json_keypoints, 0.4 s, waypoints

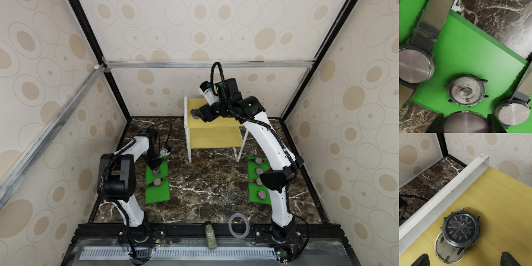R 423 36 380, 56 59 -58, 70 -71 -5, 63. L 313 296 63, -1 2 -100, -74 -68 0, 39. Camera -119 53 876, 64 0 -77, 0 -100 1
{"right": {"points": [355.8, -34.6, 450.5, 394.1, 65.4, 382.3, 452.0, 6.4, 378.5]}, "left": {"points": [314.0, 294.2, 183.2, 291.1, 276.1, 63.2, 334.5, 315.9, 63.3]}}

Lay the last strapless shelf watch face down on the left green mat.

{"right": {"points": [360.6, -29.2, 446.7, 398.6, 71.9, 379.8, 456.8, 12.2, 374.8]}, "left": {"points": [316.0, 293.6, 171.8, 294.6, 276.3, 51.8, 335.4, 313.3, 51.8]}}
